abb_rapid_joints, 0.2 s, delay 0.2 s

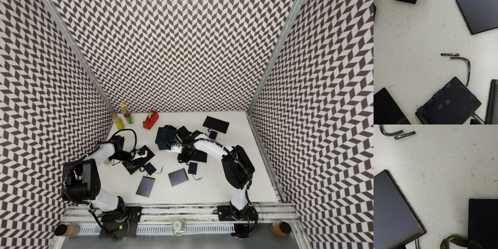R joints 40 107 82 -51 -18 -36, 277 -8 88, -2 37 -93, 98 -18 -9, 49. L joints 7 91 53 -54 45 95, 261 217 80, 5 -71 -71, -100 -6 -1, 50. Camera -112 -53 880, 64 1 -77, -1 -100 -2
T_ROB_R: MoveAbsJ [39.8,106.9,81.9,-50.6,-17.5,-36.4], vmax, fine, tool0;
T_ROB_R: g_MoveTo 49.2;
T_ROB_L: MoveAbsJ [6.7,90.9,53.2,-54.4,44.9,94.5], vmax, fine, tool0;
T_ROB_L: g_MoveTo 49.6;

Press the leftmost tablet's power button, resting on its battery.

T_ROB_R: MoveAbsJ [51.9,120.8,103.8,-64.9,-4.1,-20.0], vmax, fine, tool0;
T_ROB_R: g_MoveTo 48.0;
T_ROB_L: MoveAbsJ [8.8,73.0,37.9,-57.8,44.3,94.8], vmax, fine, tool0;
T_ROB_L: g_MoveTo 48.1;
